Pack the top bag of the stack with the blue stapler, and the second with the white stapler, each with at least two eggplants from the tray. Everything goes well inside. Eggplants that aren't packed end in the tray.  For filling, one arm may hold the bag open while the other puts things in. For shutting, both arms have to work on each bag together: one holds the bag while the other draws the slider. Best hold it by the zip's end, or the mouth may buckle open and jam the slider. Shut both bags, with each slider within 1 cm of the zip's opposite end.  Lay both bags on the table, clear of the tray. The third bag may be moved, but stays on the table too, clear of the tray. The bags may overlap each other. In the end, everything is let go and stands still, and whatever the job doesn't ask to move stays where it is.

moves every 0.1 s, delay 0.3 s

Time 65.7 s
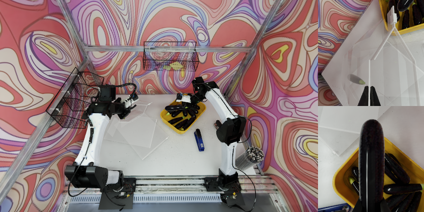C550 R542673387449585511510494599020 L460652370534573559558533426001

R464450459470554520500
R457454465469554522500
R452453472470553525500
R449454477470551527500
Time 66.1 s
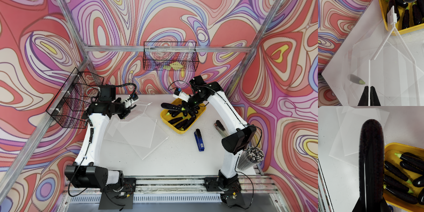C550 R531658370444582511547521586020 L460652370534573559558533426001

R448453480470549528500
R449451482470546529500
R449450482470543530500
R454450483470539529500
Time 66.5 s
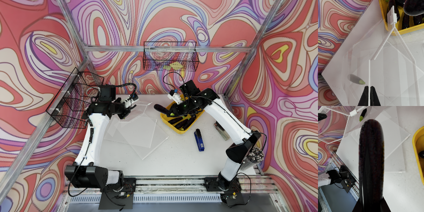C550 R513651355434575509570556544020 L460652370534573559558533426001

R457449484471535529500
R465451489475531527500
R472453492478527525500
R482455499485522521500
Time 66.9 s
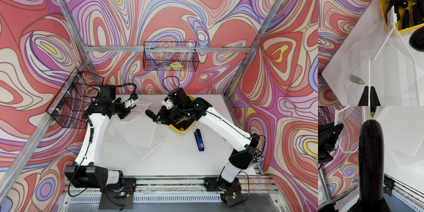C550 R494646342423564507564577495020 L460652370534573559558533426001

R489456503491518518500
R497459509497515515500
R501464511502512512500
R505467512505510510500
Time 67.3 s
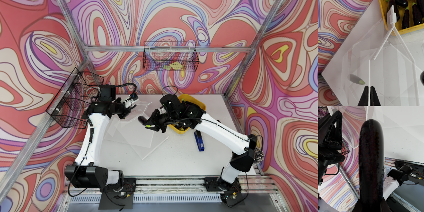C550 R483642334417555505549578461020 L460652370534573559558533426001

R506467512507509509500
R507468512508508508500
R508468512509507508500
R508468512509507508500
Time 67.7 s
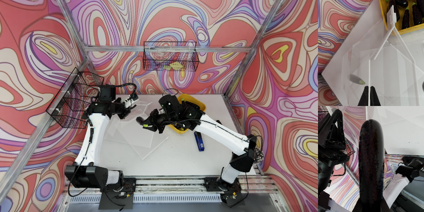C550 R481641333415552506543577452020 L460652370534573559558533426001

R508468512510507508500
R507471511509506507500
R505480509506505505500
R502492507503503502500
